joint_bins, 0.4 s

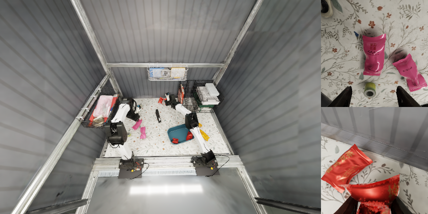R joints 22 159 140 -14 0 0, 664 -27 45, 76 33 -56, 39 -92 -1, 43. L joints 1 103 91 -74 1 29, 350 309 130, 6 -3 -100, -47 -88 0, 63. Camera -114 66 882, 63 -1 -78, -2 -100 0

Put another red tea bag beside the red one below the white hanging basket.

128 128 129 126 127 128 185 128 128 128 128 128 128 185
